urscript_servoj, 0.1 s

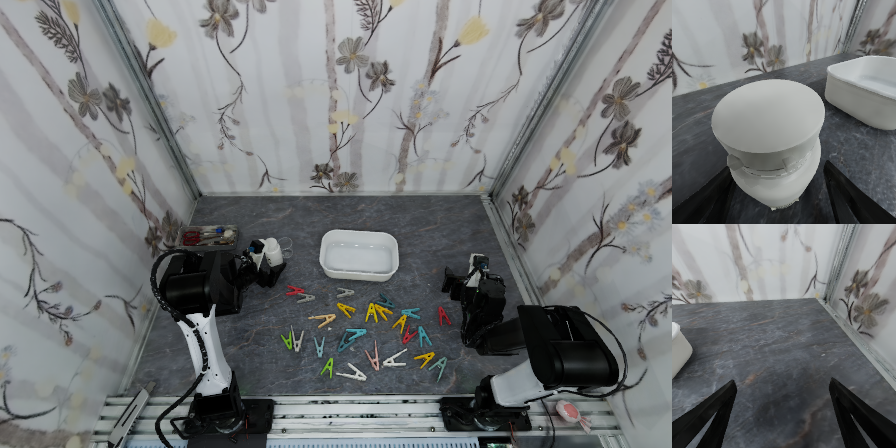R joints -2 88 11 59 4 2, 352 -328 82, 94 -10 -32, -10 -99 0, 94. L joints 9 122 39 60 44 17, 437 252 29, 75 -60 -29, -63 -78 -1, 85. Camera -127 56 891, 64 -1 -77, -1 -100 0
servoj([-0.0308, 1.5412, 0.1848, 1.0351, 0.0644, 0.0302]) # right
rq_move(0) # right
servoj([0.1602, 2.1325, 0.6747, 1.0474, 0.7608, 0.2977]) # left
rq_move(25) # left

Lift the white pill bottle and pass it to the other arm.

servoj([0.1408, 2.1392, 0.6928, 1.0556, 0.7126, 0.2697]) # left
rq_move(27) # left
